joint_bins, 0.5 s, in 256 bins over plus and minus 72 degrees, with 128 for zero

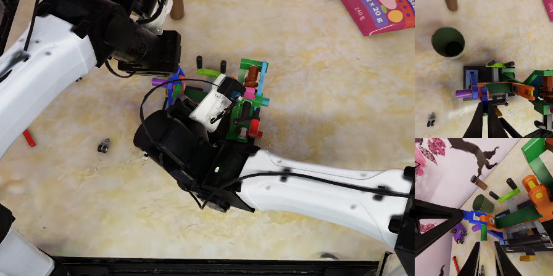R joints 64 104 69 -3 47 81, 314 62 162, 89 16 -42, -21 -68 -70, 22. L joints -28 101 95 -56 6 -20, 378 89 196, 38 -30 -88, -20 -95 24, 7. Camera -2 12 712, 41 1 -91, 1 -100 -1

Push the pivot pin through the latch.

128 128 128 128 128 128 60 144 122 109 147 161 123 0
